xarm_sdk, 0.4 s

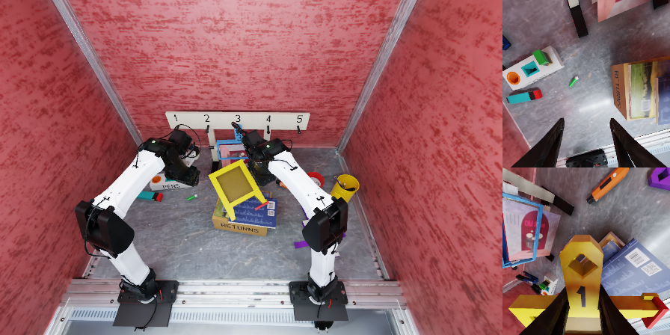R 357 -92 227, 32 7 -94, -82 -48 -31, 34. L 355 184 211, 24 -7 -97, -33 -95 -1, 65. Camera -125 -63 881, 63 0 -77, 1 -100 0
right.set_servo_cartesian([357.3, -92.3, 227.3, -161.7, -5.8, -61.4])
right.set_gripper_position(301)
left.set_servo_cartesian([354.5, 183.8, 210.7, -179.5, -14.5, -19.2])
left.set_gripper_position(577)

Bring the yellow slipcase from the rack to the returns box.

right.set_servo_cartesian([284.2, -66.6, 165.4, -179.7, 0.4, -61.6])
right.set_gripper_position(0)
left.set_servo_cartesian([355.0, 184.4, 211.1, -179.2, -14.8, -19.2])
left.set_gripper_position(580)
